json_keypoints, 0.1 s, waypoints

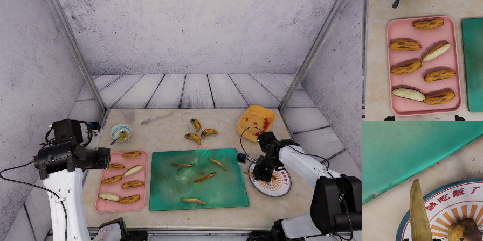R 243 -271 85, 4 7 -100, 87 -50 0, 15. L 206 348 305, 50 0 -87, 1 -100 0, 45. Camera -133 63 888, 66 1 -75, 0 -100 -1
{"right": {"points": [238.9, -278.8, 204.2, 227.7, -261.9, 84.6, 258.5, -279.5, 84.4]}, "left": {"points": [146.8, 347.9, 408.9, 206.5, 315.6, 304.8, 206.2, 380.5, 304.7]}}

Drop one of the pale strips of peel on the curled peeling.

{"right": {"points": [254.8, -330.5, 192.7, 257.0, -311.8, 73.1, 269.6, -341.8, 73.1]}, "left": {"points": [146.4, 347.1, 407.9, 205.9, 314.8, 303.7, 205.8, 379.7, 303.7]}}
